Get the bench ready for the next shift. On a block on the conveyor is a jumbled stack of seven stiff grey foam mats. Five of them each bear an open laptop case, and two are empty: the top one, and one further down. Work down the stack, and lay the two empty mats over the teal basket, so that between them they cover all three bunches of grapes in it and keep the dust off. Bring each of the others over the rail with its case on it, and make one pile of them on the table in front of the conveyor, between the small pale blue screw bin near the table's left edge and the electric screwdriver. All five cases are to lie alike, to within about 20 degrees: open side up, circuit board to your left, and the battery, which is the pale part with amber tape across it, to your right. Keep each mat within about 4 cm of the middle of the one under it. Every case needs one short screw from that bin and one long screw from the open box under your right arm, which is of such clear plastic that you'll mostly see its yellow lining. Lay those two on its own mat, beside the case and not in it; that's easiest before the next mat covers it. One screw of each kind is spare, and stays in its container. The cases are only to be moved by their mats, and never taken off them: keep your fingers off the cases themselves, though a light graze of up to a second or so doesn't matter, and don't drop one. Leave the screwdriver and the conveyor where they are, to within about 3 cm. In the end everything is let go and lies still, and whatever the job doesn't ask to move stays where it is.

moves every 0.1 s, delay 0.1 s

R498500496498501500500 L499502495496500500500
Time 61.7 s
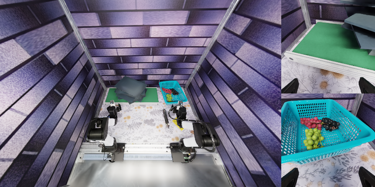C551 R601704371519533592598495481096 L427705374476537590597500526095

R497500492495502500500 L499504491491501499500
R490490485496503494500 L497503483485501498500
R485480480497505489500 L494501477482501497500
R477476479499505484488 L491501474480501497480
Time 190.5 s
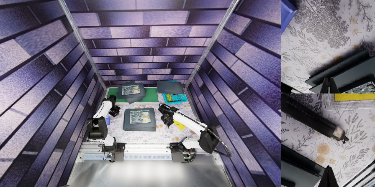C551 R560708322507600507556501417002 L442705344512599499554495584005

R461508507 L538511511503498497496
R468508506 L534511509502498497496
R470511506501502498499 L530516509502497497496
R473513506501502498499 L527519509501497497496
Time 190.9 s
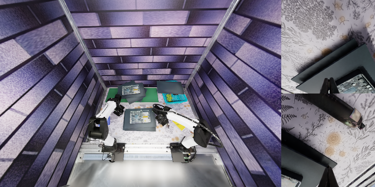C551 R548709323507600507557501418002 L453706346514599503556490582005

R471515506 L526522508500498497496
R475514505501500498499 L524521506
R483511505 L517519505500498498496
R489512504 L512519503
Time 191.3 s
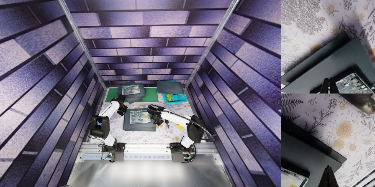C551 R539712324507599507558501419002 L460709349515599505556488582005

R493514503 L509521501
R495516502 L507521500
R496516502 L506521500498500499496
R496515502 L506520500
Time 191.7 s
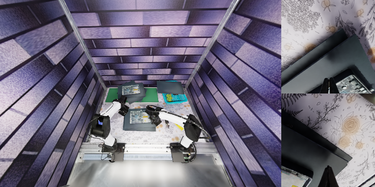C551 R536714325507599507558502418002 L462711349516599506555487583005

R497515502500500497499 L506519499
R498515501499499497499 L506519498
R499514501500499497499 L505518498
R500511501 L503516498
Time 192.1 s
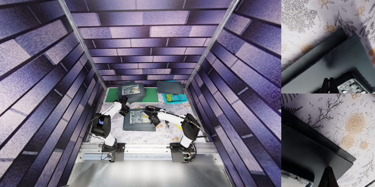C551 R535717325507599507558501418002 L464713349516599506555486582005

R500509500 L502514498
R502508500 L502513497
R503508500499500497499 L502513497
R504508500499500497499 L501511497
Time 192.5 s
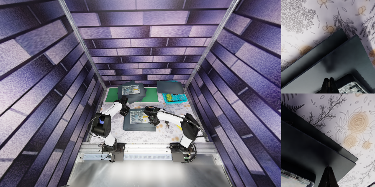C551 R534717325507599508558502419002 L464716349516599505555487583005

R504508500499500497499 L501506499
R503507500
R503504500
R503502500
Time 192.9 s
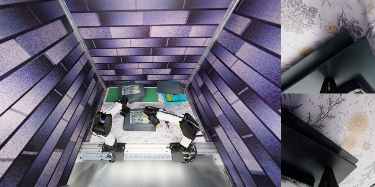C551 R534719325508599507558501419002 L464717349516599504555487583005

R503501500
R502501500
R502501499
R502501499
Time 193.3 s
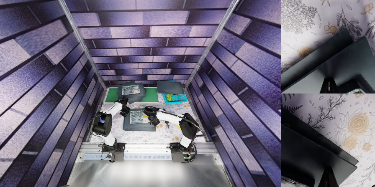C551 R535719325509599507558501419002 L464717349516599504555487583005

R502501499
R502501499
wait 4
R500500500500500500516 L500500499500500500514
R500500500500500500516 L500500499500500500513
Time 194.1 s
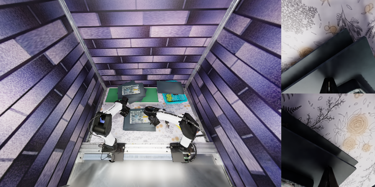C551 R535719325509599507558500419005 L464717349516599504555487583007

R500500500500500500512 L500500499500500500510
L500500498
L500500498
L500500498
R502496498500500499500 L499495496498500500500
R503492497499500498500 L499491493
R509485497 L496480495496501501500
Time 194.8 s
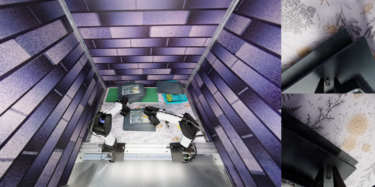C551 R535719325509599507558500419017 L464717349517598505555487583017

R513477498 L493469497495501501500
R521474501500502502500 L493458511499501499500
R528471504501504504500 L492454521502501497500
R529475505501504505500 L491462520502500496500
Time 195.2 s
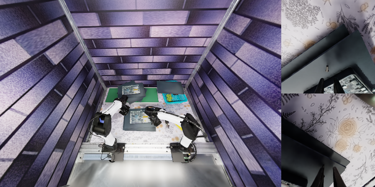C551 R539716324511599505557498418017 L464709349516599501555490583017

R535484500499504503500 L492468522505499493500
R538490497498504503500 L495474525507498490500
R539492496498504503500 L496474529510497489500
R540491497498504504505 L496473530512496487500
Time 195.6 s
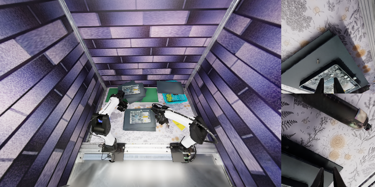C551 R551712326510599505550500414017 L461700356523597506551483584017

R539492497498504505505 L496474529514496486500
R538494497498503505500 L496474528515496485500
R538495497498503505500 L495471529518496485500
R538496497499503505500 L495467530520496484500
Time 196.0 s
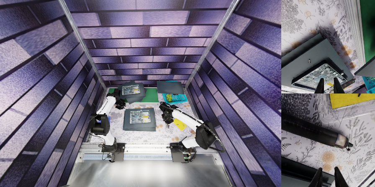C551 R566711326509600503542500409021 L459696361533593513542473586017

R536497497499502505500 L495467528521497485500
R536497498499502505500 L494468528521497485506
R536497499499502505500 L494468528521498486506
R535498499500502505500 L493468529521498486500
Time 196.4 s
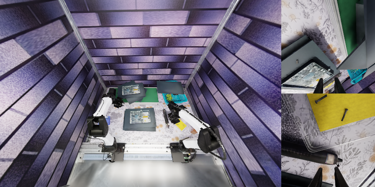C551 R581711326506600501533499406021 L456690367546584529531455584022

R536501500501502505500 L491466530522498486500
R535502501502501505500 L490465530523498486500
R534503505503501505500 L490465529523499487500
R527503504503502504500 L487461532526499486505
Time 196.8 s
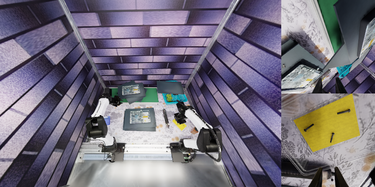C551 R594712325505600499526497403021 L453687372553575539522443579022

R520503502502504504500 L484458536529500485505
R509502502501502503500 L479457539532501485506
R502501503502500503500 L477457541534502486500
R497500504502499503500 L475464541535504488500
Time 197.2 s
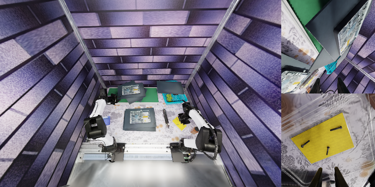C551 R601714325504600498520497402021 L446679381562555556508424565029

R497499504503499503500 L473471541535505489500
R497499504503499503500 L471480538536507491500
R497499504503499503500 L469484535537507493500
R498498504502499502500 L470492528536508496500
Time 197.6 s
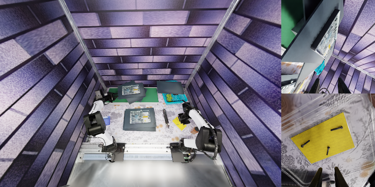C551 R601714325502600499521498402021 L437680391568532566498411545030

R498498503 L472498523534508499500
R499498502 L480494515529507501500
R500498502 L484497510527507503500
R500498502 L486498507526507504500
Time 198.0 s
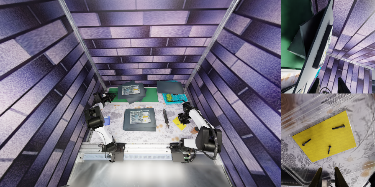C551 R600714325501600499522499402021 L430686396571518568495405531030

R500498501 L486502506524507505500
R501498501 L489506504520505505500
R501498501 L494503502518505505500
R501498501 L497499501517504505500
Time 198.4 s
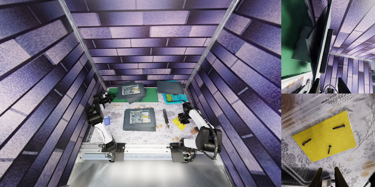C551 R600714325501600499522499402021 L427692398574509567495402519030

R501498501 L497498501516503505500
R500499501 L497499500514503505500
R500499501 L496499500513502505500
L496499500512502505500
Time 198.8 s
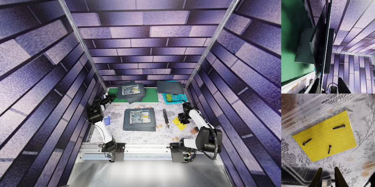C551 R600714326501600500522500402021 L427695399575505566496401512030

L496499500511502505500
L496500500511502504500
L496498500510501504500
L495496501509501504500
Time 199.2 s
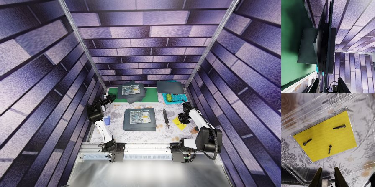C551 R600714326501600500522500402021 L427698399576504565497400509030

L495492500509501504500
L495491500509501504500
L495492501508500504500
L495493501508500504500
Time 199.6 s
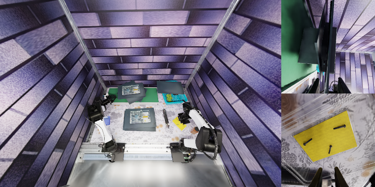C551 R600714326501600500522500402021 L428698399577503564497400508030

L495493501507500504500
L496494501506500503500
L498495502505500503500
L499496502503500502500
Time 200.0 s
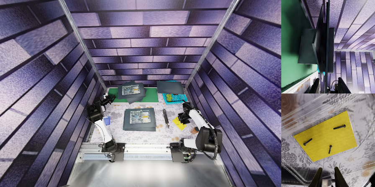C551 R600714326501600500522500402021 L426697399577502564500400503030

L500498501
hold
hold
hold
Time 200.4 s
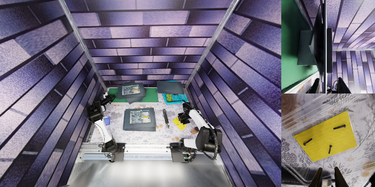C551 R600714326501600500522500402021 L426696399577501564501400501030

L501500500499500500506
L500500500499500500506
hold
hold
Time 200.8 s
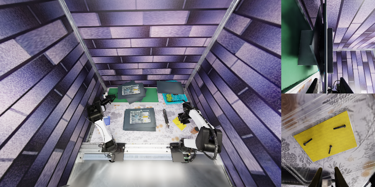C551 R600714326501600500522500402021 L426697399577502564501400501035

L501498500
L501497500
L506497503
L511497507
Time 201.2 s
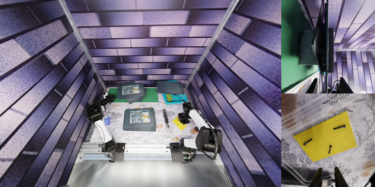C551 R600714326501600500522500402021 L426697399577502564501400503035

L519497509
L524497510
L526498510501500500500
L523498509
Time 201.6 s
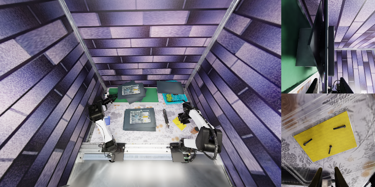C551 R600714326501600500522500402021 L432697400578502563501400502035

L515497506501499500500
L510498504
L505498503501499500490
L503498502501499500490
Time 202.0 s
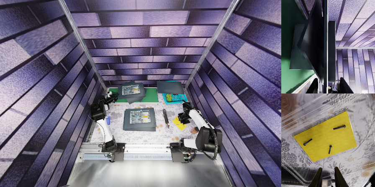C551 R600714326501600500522500402021 L437697402579502561501400502031

L502498502501499500494
L501498502
L501497502
L501497502
L501498501501499500474
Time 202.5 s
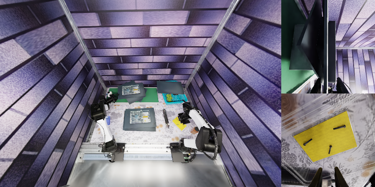C551 R600714326501600500522500402021 L437697402579502562501400502026

L500498501500499499474
L500498500500500499491
hold
hold
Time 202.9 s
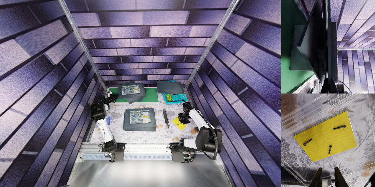C551 R600714326501600500522500402021 L437697402578502562501400503004

hold
L501494500
L501490500
L500482500
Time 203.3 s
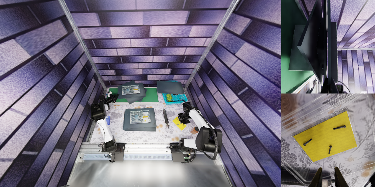C551 R600714326501600500522500402021 L437697402578502562500400503003

L500474500
L500467500
L500460500
L500463500504500502497
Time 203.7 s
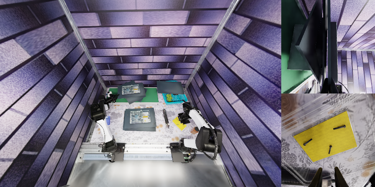C551 R600714326501600500522500402021 L437695403578503563499400506003

L501468500504500502497
L501475500505501502497
L501478500504501502497
L501478499505502502497
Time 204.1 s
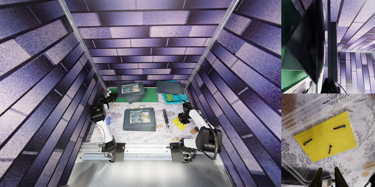C551 R600714326501600500522500402021 L437692403577503564499400507003

L501477499505502502497
L501477499506502502497
L501481500506502502497
L501489499504502502497
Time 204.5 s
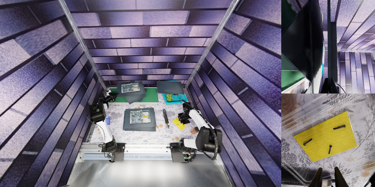C551 R600713326501600500522500402021 L437689403577503564500400505003

L501498499
L501503498
L501503499
L500503500
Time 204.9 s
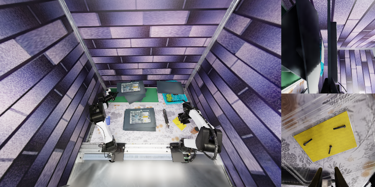C551 R600713326501600500522500402021 L437686403578502562501400501003

L499503500
L499503500
L500503500
L500503500
L500503500
L500503500
L500503500
L500502500
L499502500
L500502500
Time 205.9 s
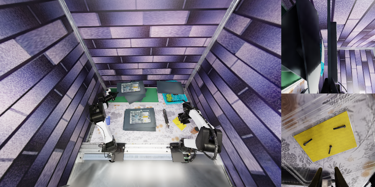C551 R600713326501600500522500402021 L437686403578502562501400502003

L500502500
hold
L501501496
L503500493
L506497483499502501498
L509490475499504502498
L511484464500506502498
L514483457500509502498
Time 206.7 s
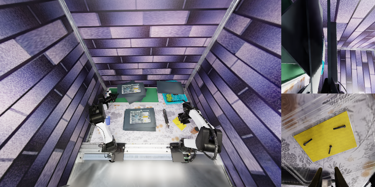C551 R600713326501600500522500402021 L439687398578505562501400506003

L514488458500510501498
L513493457499510501498
L512497455498509500498
L512499451498509499498
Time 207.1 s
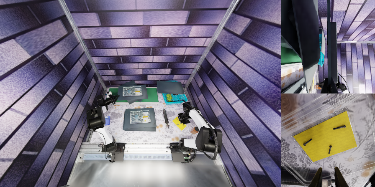C551 R600713326501600500522500402021 L444683385582507557504400505003

L510499462499508499498
L512500463499509498498
L514502460498509498498
L518504452497509497498
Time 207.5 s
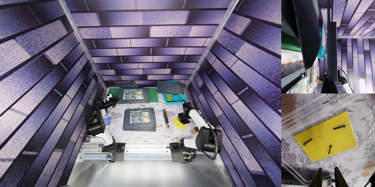C551 R600713326501600500522500402021 L447682374584508554506400505003

L515502460498509497498
L516502460498509496498
L517504459497509496498
L520506451496509495498
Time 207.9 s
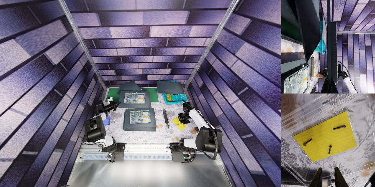C551 R600713326501600500522500402021 L451683364585508552506400505003

L517503460497509495498
L518504459497509495498
L518507458496509495498
L522510451494509495498
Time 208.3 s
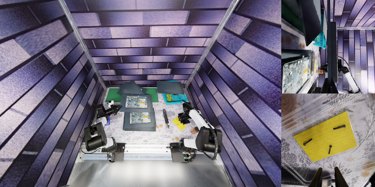C551 R600713326501600500522500402021 L456684353586509550507400505003

L518508460495509494498
L518510459494509494498
L519513457494508493498
L522514449493508493498
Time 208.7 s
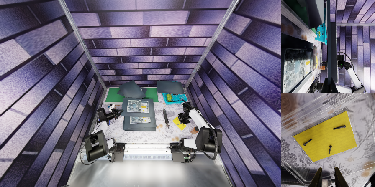C551 R600713326501600500522500402021 L459686344586511549509401506003

L518510459494508492498
L515512463495507494498
L515518463495507495498
L514522464495506496498
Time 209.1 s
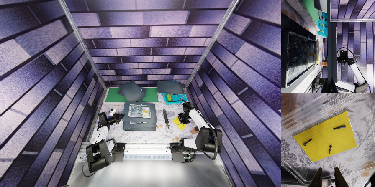C551 R600713326501600500522500402021 L463690334587513548512401506003

L511521471494504496498
L508517480494504495498
L507512485494504494498
L506507488494504493498
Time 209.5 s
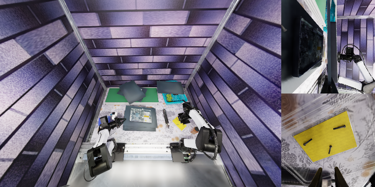C551 R600713326501600500522500402021 L465697328586519547517402508003

L507505489493504493498
L506505489492503493498
L506506489491503493498
L505510491492502495514
